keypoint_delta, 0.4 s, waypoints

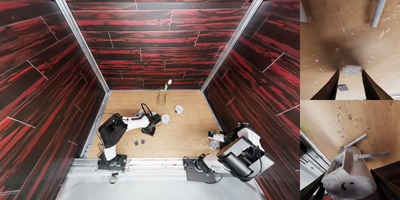R 512 722 166, 0 100 0, 47 0 88, 94. L -16 780 264, 0 100 -1, 95 0 -32, 52. Camera 795, 0 78 63, 100 1 0

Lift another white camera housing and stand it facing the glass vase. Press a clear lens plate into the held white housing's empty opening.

R500500500519500538479500464 L500500500474500509526500491
